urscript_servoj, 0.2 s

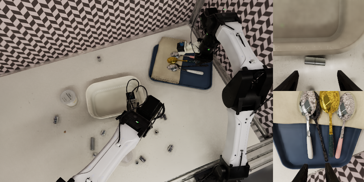R joints -15 138 133 -82 -1 -74, 462 -425 89, 4 -1 -100, 86 -51 4, 28. L joints -55 125 101 -53 -15 -47, 304 -55 57, 33 -2 -94, -12 -99 -2, 67. Camera 142 1 766, 37 -15 -92, -35 -94 1
servoj([-0.2563, 2.4040, 2.3138, -1.4293, -0.0088, -1.2976]) # right
rq_move(176) # right
servoj([-0.9608, 2.1741, 1.7546, -0.9286, -0.2643, -0.8132]) # left
rq_move(66) # left

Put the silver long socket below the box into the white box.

servoj([-0.2511, 2.4115, 2.3173, -1.4787, -0.0063, -1.3095]) # right
rq_move(179) # right
servoj([-0.9586, 2.1758, 1.7594, -0.9358, -0.2647, -0.8132]) # left
rq_move(68) # left
